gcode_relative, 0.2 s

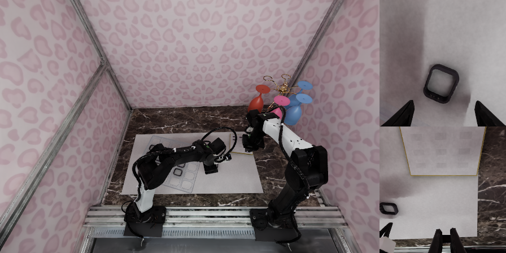R 307 -221 120, -4 9 -100, -13 -99 -8, 12. L 256 -26 33, 16 -18 -97, -98 -18 -12, 75. Camera -117 36 887, 60 6 -79, 4 -100 -5

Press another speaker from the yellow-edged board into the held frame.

T1 G91 G1 X0.0 Y0.0 Z0.0 A0.0 B0.0 C0.0 S0.0
T2 G91 G1 X-1.1 Y-0.5 Z3.7 A-4.9 B-2.7 C6.2 S76.2
